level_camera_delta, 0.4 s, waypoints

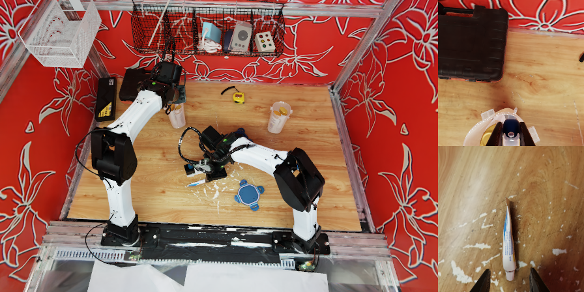R -42 857 337, -40 91 -13, -32 -1 95, 39. L -172 741 641, -2 77 64, 100 -2 5, 15. Camera 908, 1 88 48, 100 -1 0

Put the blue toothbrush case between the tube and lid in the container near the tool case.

R499510499501494501499 L497496498505500500485
